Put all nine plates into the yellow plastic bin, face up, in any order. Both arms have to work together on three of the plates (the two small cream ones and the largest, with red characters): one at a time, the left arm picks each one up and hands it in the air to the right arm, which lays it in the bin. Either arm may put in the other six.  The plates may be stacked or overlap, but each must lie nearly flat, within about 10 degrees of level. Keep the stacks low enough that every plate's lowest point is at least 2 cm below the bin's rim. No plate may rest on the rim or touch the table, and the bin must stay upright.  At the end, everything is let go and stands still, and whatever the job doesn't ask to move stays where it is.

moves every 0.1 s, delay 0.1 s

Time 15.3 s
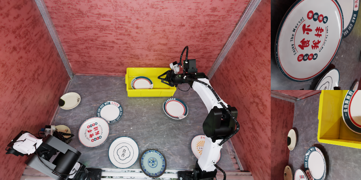C550 R540657407424550540559579513041 L418689324550565557544424548028

L506517489503502496500
L513524496502504496500
L515530500501503497500
L510523501500503498500
L506514502
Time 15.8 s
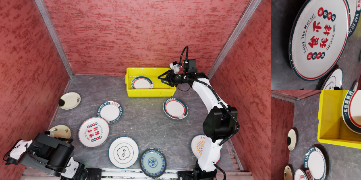C550 R540657407424550540559579513041 L418696321551562559542421546028

L504507501
L506504500
L507503500500500496500
L508503499500500496500
L507502499500500496500
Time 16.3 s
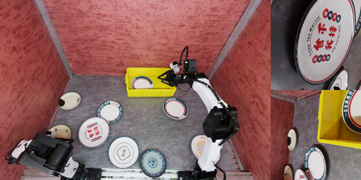C550 R540657407424550540559579513041 L418698321551563559544422545028

L506501500
L503500500
L502499500
hold
hold
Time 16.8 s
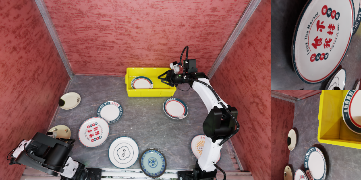C550 R540657407424550540559579513041 L419699321553561559542421544028

R501499493497500501500 L502511502
R503497485494500502500 L503523505
R499503482493500502500 L502536507
R495507481493500503500 L498542510501499504500
R490511483495500502500 L494538511501498506500
R487510487498500502500 L493533512502498507500
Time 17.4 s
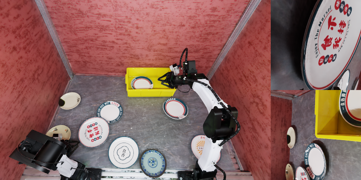C550 R541660405424553538559580507041 L424708322557559558538419545028

R488502492 L492525513502498507500
R492495494503499501500 L494520514502498506500
R498489497504500501500 L497514515502498505500
R500490497504501501500 L499511515501498504500
R500490496503500501500 L500511513499499506500
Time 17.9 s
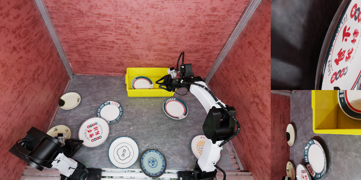C550 R538664403423553536558581505041 L426715327556557560538418543028

R500491496 L500511512498499507500
R500492497 L499510512497499508500
R500496497 L499510512496499507500
R500500498 L500509512496499507500
R500502499 L500509512496498507500
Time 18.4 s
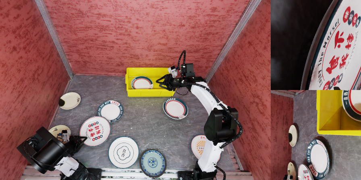C550 R538661402423551537557582507041 L431715332557556560538417541028

R500502500 L497509508497497507491
L493509504497497506491
L490508502497497505476
L490505502498498506481
L491503502499499505493
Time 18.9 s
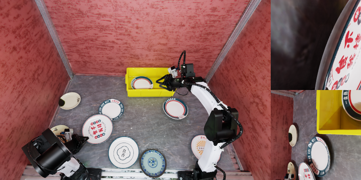C550 R538661402423551537557582507041 L432716334555559559540419543008

L491503502499499505494
L492493502500499504494
L493484502500500504494
L494464502500500504494
L496448502
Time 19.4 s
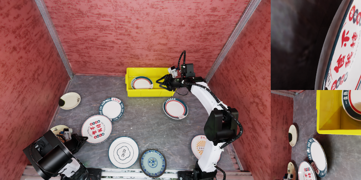C550 R538661402423551537557582507041 L431714334552561559543421544007

L500443500
L506444497498500494494
L516454499497501492494
L522461503497501492494
L533466515499501493494
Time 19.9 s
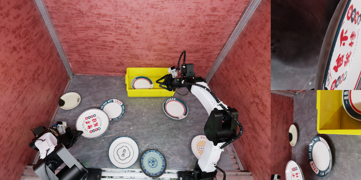C550 R538661402422551537557582507041 L429697335549565559547424545007

L539467525500501494494
L544468536501499495494
L544469545503496496494
L546470555505493496494
L548468562507490496494
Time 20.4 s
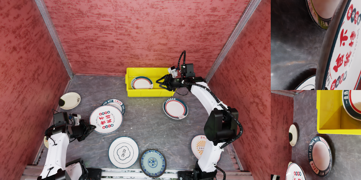C550 R538661402422551537557582507041 L449690341557566548549425545007

L550466568509488496494
L552462573511487496494
L554457578514486495494
L557455580516486494494
L555455577517487493495
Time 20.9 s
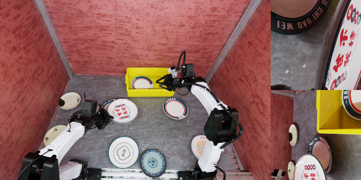C550 R538661402422551537557582507041 L472689357555570545548429551007

L553456573516488492495
L542457563516490492495
L535459554515492492495
L521462539514494493495
L512465529513495494495
